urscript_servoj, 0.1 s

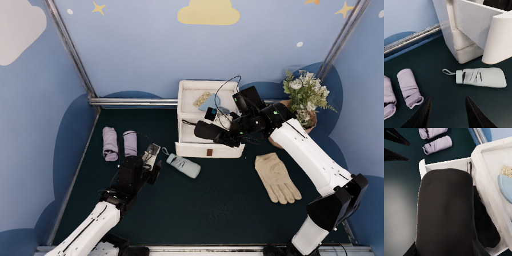R joints 31 100 108 -63 -16 -38, 345 -41 292, 32 53 -79, 93 -32 17, 50. L joints -19 54 27 0 -2 13, 309 203 173, 85 -25 -46, -38 -90 -22, 46. Camera -116 64 885, 64 -1 -77, 0 -100 1
servoj([0.5438, 1.7438, 1.8781, -1.1022, -0.2838, -0.6581]) # right
rq_move(116) # right
servoj([-0.3336, 0.9443, 0.4695, -0.0055, -0.0399, 0.2207]) # left
rq_move(127) # left

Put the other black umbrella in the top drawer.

servoj([0.5060, 1.9672, 2.1657, -1.2004, -0.4477, -0.9024]) # right
rq_move(236) # right
servoj([-0.2768, 1.0125, 0.3593, 0.2768, -0.1489, 0.0214]) # left
rq_move(128) # left
